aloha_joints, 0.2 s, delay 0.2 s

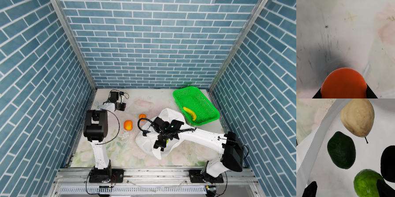R joints 58 93 71 -51 -7 -22, 174 4 111, 5 31 -95, 98 -17 -1, 86. L joints -1 117 77 -15 8 11, 504 275 44, 57 -15 -81, -25 -97 0, 50. Camera -111 74 889, 64 -2 -77, 0 -100 2
[-0.010, 2.038, 1.339, -0.256, 0.140, 0.194, 0.53, 1.004, 1.628, 1.237, -0.888, -0.121, -0.375, 0.91]

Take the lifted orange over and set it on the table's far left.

[-0.012, 2.046, 1.314, -0.240, 0.140, 0.200, 0.09, 1.005, 1.622, 1.238, -0.884, -0.123, -0.377, 0.92]
